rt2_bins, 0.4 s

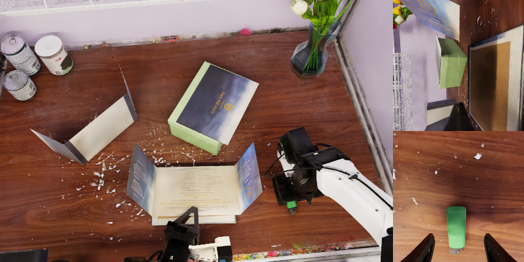R 233 -236 34, 4 -2 -100, 21 -98 3, 63. L 168 18 99, 89 -32 -32, -34 -1 -94, 1. Camera 9 -6 874, 43 2 -90, 1 -100 -2

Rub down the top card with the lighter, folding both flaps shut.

0 128 128 123 128 128 127 82 130 128 117 130 128 128 255
